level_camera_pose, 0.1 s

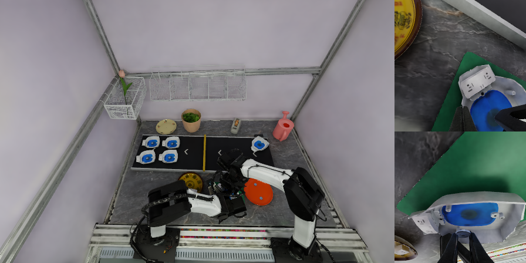R 125 850 308, -21 97 -14, 69 4 -72, 14. L 83 866 294, 1 77 64, 91 -28 31, 3. Camera 894, -2 76 65, 100 3 0
R531712327479597486569504428014 L521716324501577564591472531003

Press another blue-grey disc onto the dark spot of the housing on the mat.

R533718326484597483569499428011 L521716324501577564591472531000
